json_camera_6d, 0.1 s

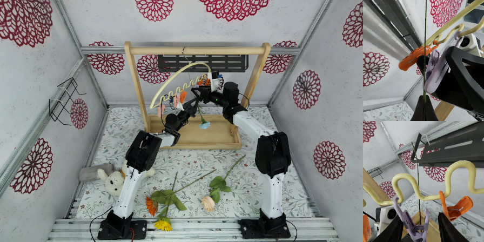R 76 -160 877, -81 -43 40, 55 -32 77, 48. L 80 -110 905, 63 -77 9, 32 15 -94, 1. Camera 891, 0 -64 -77
{"right": {"position": [0.076, -0.160, 0.877], "rotation": [0.206, -0.844, -0.495, 0.552, -0.318, 0.771], "gripper": 0.048}, "left": {"position": [0.080, -0.110, 0.905], "rotation": [-0.706, -0.620, -0.341, 0.317, 0.153, -0.936], "gripper": 0.001}}

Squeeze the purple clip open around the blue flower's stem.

{"right": {"position": [0.071, -0.165, 0.872], "rotation": [0.214, -0.834, -0.509, 0.554, -0.326, 0.766], "gripper": 0.049}, "left": {"position": [0.079, -0.110, 0.905], "rotation": [-0.707, -0.619, -0.342, 0.317, 0.154, -0.936], "gripper": 0.000}}
